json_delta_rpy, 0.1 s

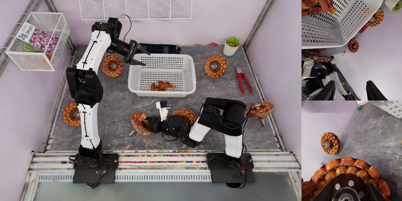R 181 81 73, 44 87 -22, 47 -44 -77, 46. L 403 77 255, -7 -86 -51, 65 -43 63, 44. Camera -189 42 872, 51 1 -86, 0 -100 -2

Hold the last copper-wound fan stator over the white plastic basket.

{"right": {"position": {"x": -0.1, "y": -0.3, "z": 0.0}, "rotation": {"roll": -0.1, "pitch": -0.1, "yaw": -0.1}, "grip": 0.46}, "left": {"grip": 0.48}}
